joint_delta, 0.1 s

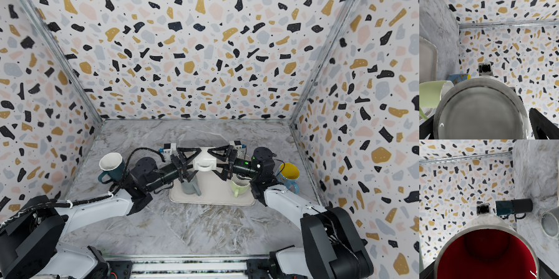R joints 15 82 36 41 -55 93, 317 -75 231, 34 94 -5, -10 -2 -99, 83. L joints -40 89 41 47 19 -89, 314 -28 237, 52 -85 -1, 0 0 100, 94. Camera -59 -55 792, 64 -2 -77, -1 -100 2

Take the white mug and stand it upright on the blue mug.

R464484494485461489460 L535464478461535504501
